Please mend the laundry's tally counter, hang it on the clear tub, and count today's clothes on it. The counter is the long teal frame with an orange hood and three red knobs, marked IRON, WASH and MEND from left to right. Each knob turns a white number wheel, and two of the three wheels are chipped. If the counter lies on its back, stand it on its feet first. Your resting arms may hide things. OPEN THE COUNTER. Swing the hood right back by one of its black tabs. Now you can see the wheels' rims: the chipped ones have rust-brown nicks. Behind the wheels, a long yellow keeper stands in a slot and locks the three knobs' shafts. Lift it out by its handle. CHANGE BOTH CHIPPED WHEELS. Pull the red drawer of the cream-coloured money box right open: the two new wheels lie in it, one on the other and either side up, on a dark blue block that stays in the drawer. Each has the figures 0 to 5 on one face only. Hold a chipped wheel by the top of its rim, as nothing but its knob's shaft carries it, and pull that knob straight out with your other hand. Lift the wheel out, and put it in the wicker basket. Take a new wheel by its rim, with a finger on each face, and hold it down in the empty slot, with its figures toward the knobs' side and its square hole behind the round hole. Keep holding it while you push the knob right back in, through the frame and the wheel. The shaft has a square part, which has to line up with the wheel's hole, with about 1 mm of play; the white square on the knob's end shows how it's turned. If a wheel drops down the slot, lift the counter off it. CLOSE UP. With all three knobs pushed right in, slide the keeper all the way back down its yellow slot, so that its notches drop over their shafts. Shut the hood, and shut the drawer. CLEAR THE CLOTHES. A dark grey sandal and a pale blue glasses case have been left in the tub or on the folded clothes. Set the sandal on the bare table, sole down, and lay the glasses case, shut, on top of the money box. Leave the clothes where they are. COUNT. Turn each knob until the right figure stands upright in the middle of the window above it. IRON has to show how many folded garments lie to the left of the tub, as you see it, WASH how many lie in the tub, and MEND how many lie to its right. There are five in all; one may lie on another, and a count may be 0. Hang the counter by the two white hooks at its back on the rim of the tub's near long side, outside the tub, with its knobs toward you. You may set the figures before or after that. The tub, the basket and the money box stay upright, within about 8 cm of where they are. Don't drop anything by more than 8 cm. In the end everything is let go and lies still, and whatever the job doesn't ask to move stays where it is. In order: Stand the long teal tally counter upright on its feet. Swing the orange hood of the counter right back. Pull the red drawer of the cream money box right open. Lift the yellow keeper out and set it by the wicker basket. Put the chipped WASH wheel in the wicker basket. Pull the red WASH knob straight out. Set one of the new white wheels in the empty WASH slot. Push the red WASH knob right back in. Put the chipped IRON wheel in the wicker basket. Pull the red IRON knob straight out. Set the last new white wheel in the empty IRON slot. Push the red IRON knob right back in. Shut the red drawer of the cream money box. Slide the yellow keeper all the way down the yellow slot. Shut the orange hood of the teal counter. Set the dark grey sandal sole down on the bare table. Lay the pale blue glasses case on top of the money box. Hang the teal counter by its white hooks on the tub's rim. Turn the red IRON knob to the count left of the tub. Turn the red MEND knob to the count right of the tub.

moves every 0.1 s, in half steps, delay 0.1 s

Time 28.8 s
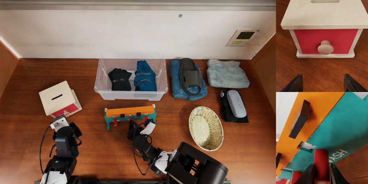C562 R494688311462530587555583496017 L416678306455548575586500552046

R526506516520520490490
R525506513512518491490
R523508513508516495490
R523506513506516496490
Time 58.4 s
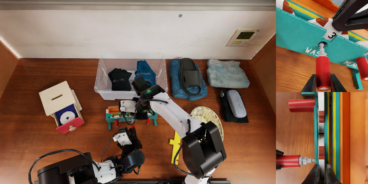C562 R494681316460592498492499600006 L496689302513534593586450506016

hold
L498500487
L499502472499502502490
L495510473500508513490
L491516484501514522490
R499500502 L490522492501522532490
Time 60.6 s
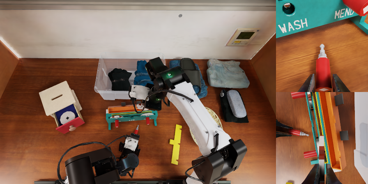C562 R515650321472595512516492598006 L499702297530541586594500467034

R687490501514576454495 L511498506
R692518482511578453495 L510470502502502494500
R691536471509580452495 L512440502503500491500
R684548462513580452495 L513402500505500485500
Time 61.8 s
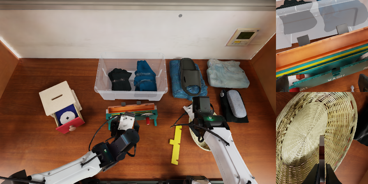C562 R581677303547585526574447541006 L485669314505556583598512486081

R520574503503512491495 L394424594468468499500
R515548499500508494495 L379446575463468495500
R513528492496508494495 L371464562462468495500
R513514492496508494530 L363482538459468490500
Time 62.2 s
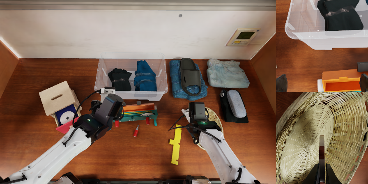C562 R582685304548583527574445539006 L460660327484573566599515508081

R513512494498508495530 L360490524459466485500
R513510498500506494519 L360504500461464479500
R512510502500506494500 L361514486463462474500
R511482504501506496500 L367524461465462468500
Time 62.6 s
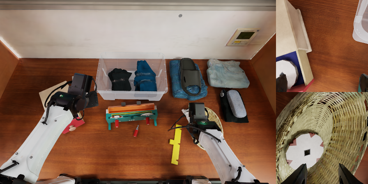C562 R583686305550582527573443537034 L432662327476589539595513529081

R510454508503506497500 L374528448469460463500
R509410510505504498500 L408540448469466461500
R508368520512504496500 L438548459471474462500
R507376515510504497500 L480554480474488467500
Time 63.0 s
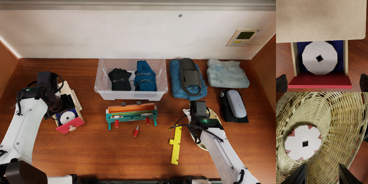C562 R583677303550584523574445539034 L412669316485598513586506550081

R506402506506504496500 L504552495479498471500
R506446502 L514530507488502481500
R506468506505504498500 L510508508496502488500
R505478508505502498500 L503494510
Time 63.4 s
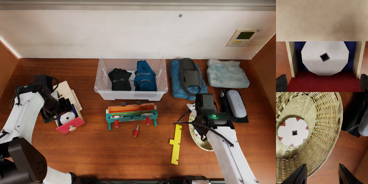C562 R583667303550583523574445539034 L412677315496600502586502551081

R505480508505502498500 L501490509
R505480508505502498500 L501492504
R505480508505502498500 L501492504
R504484506 L501496504
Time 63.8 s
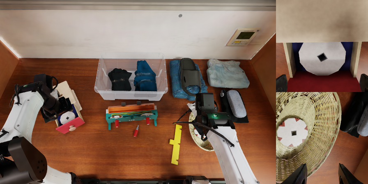C562 R583665304550583524574444538034 L412676315497600503586501551081

R503492503
R502496501
hold
hold
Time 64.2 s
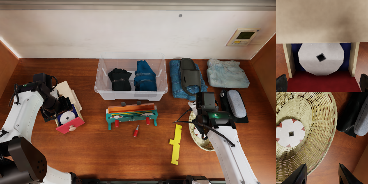C562 R584665304551582524573443538034 L412675316498600503586500551081

hold
L499516496
L500530489497500501500
L502534484
L502538484
L500536487
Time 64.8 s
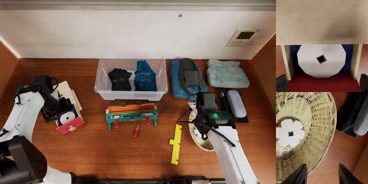C562 R584664304551582524573443537034 L412678315498600503586500551081

L500536487
L501534485
L500532489
L499530491498500499500
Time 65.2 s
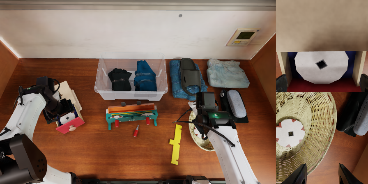C562 R584664304551582524573443537034 L412681316498600503586500551081

L499532491
L502530490
L502526488
L504520489
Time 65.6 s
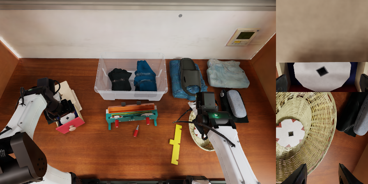C562 R584664304551582524573443537034 L411684316498600504586500551081

L504516489
L504516489
L504516489
L504516489
L503512491
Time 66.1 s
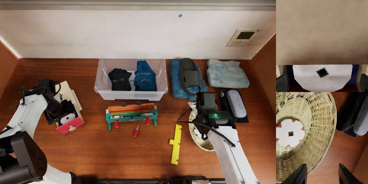C562 R584664304551582524573443537034 L412685315498600503586500551081

L502506494
L501504498
hold
hold
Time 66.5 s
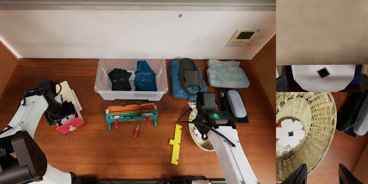C562 R584664304551582524573443537034 L412686315498600503586500551081

hold
L500504500
L500510500
L500514500
L499516502
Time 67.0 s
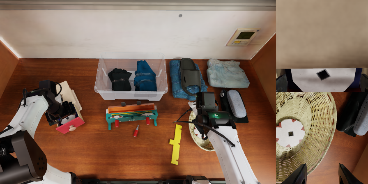C562 R584664304551582524573443537034 L412687315498600503586500551081

L500510500
L500504500
hold
hold
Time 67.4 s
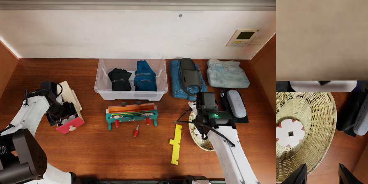C562 R584664304551582524573443537034 L412688315498600503586500551081

hold
L499500502502500501485
L499500502502500501485
R503500499 L498494506502500501492
R503498497501502498500 L496490511502500501493
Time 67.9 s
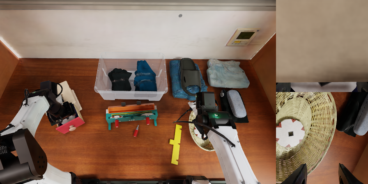C562 R584664304551582525573443537034 L412688315498600503586500551074

R487504506501494503500 L495468513504500501493
R473512516502484507500 L495448515
R434524540504460518500 L495430515506500502490
R397538563506436530500 L496420516508500503490
R362546565506416536500 L500404511520504509490
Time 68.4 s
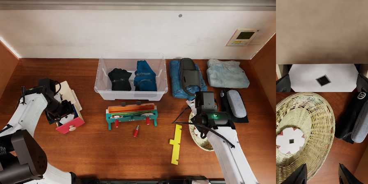C562 R578663311544582537571443542034 L412683315499600500586501551073

R342554556504402537500 L505386510533506516490
R329548543507394534500 L554396511531496509490
R323540530510390531500 L602418511520486497490
R322530510515388529500 L643450505505470485490
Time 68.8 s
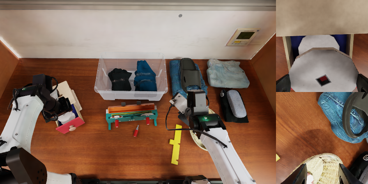C562 R555667323507581558554448566034 L419671315496599510588499548073

R322522498520386526500 L654462496498456476490
R327516478526386522500 L658460480492444474490
R331512462530388522500 L660460470489438473490
R339510440534388519500 L650462456483434477490
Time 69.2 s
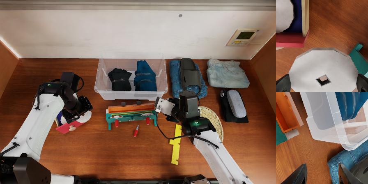C562 R527665326460565565518436575034 L448668310506600501576495564073

R346506425536390517500 L643464445477430481490
R359504409541392517500 L609470450479434486490
R369502397545394516500 L582474462480440491490
R384506379549396518500 L545480480488456493490
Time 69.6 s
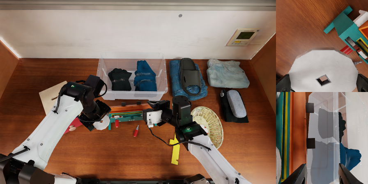C562 R509661319429546554492420559034 L463665301512599491559500580073

R394508368553396519500 L525482494495470496490
R410514367547404517500 L515484501499482497490
R419516371543410516500 L512484502501490498490
R430518405530436511500 L510484502501494496490
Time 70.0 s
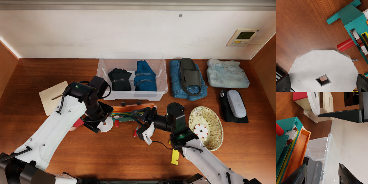C562 R493657305407524527482404523034 L465665301513599490550502587073

R436524435519458507500 L510484502503496497504
R462530459506476502500 L508488501503498499490
R483534470497486497500 L504490501503498499493
R495530479495490496500 L502494501501500498493
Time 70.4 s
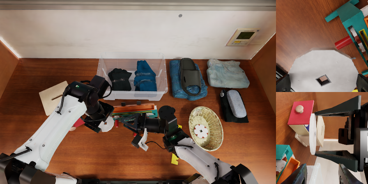C562 R486656299403518515483402510034 L467663301514599490549501587073

R497526480494492498500 L500496500500500500493
R497526480494492498500
R497526480494492498500
R499524480494492498500
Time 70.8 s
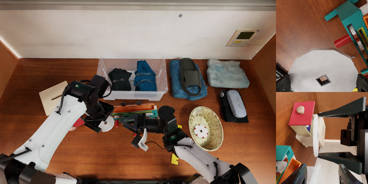C562 R485658298403519514482402510034 L467663301515598490548501587073

R499516485496494499500
R501508492
R499504496
hold
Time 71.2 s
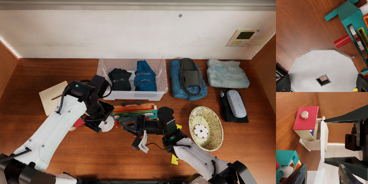C562 R485659296403520511482402511034 L467663301515598490548501587073

hold
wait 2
R486502497
R470506494498498499500
R463508497
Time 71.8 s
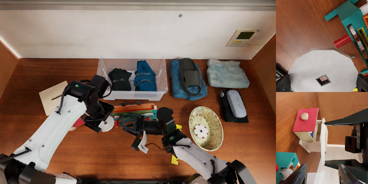C562 R483660294402519508482402510034 L467663301515598490548501587073

R467506509496506499500
R477496517500510500500
R479490522499510502500
R479488524499510502500
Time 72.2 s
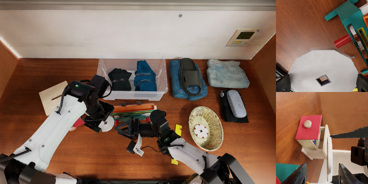C562 R478663293402520506480403511034 L467663301515598490548501587073

R478490526499510502500
R482484526501508503500
R482480527503508503500
R480478527503508503500
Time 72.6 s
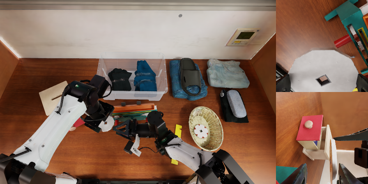C562 R477664293402521506480403512034 L467663301515598490548501587073

R477478528503510503500
R482480527503510503500
R486478527503510503500
R490480526501508503500
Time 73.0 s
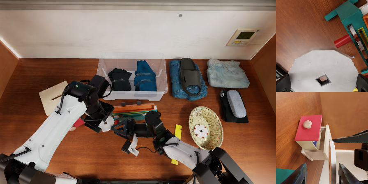C562 R475664293402521507480403512034 L467663301515598490548501587073

R491478524503508503500
R492478523503508503500
R494478523503508503500
R496482518501506503500
